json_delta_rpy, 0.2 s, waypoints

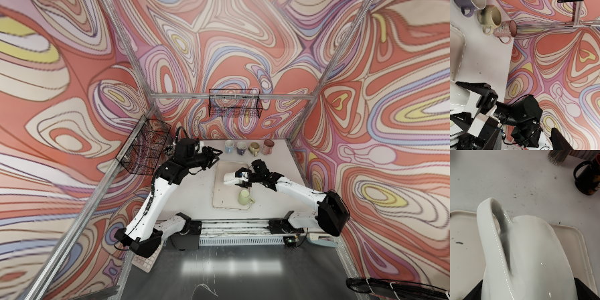R 245 -13 173, 24 78 -58, 95 -8 30, 73. L 257 96 400, 51 -76 -40, 19 -35 91, 46. Camera -121 71 903, 63 -1 -77, -1 -100 1

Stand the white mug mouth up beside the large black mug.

{"right": {"position": {"x": 3.6, "y": 3.2, "z": 54.9}, "rotation": {"roll": 10.2, "pitch": -6.2, "yaw": 1.2}, "grip": 0.34}, "left": {"position": {"x": 3.8, "y": -6.7, "z": 16.7}, "rotation": {"roll": -3.1, "pitch": 0.4, "yaw": 1.8}}}
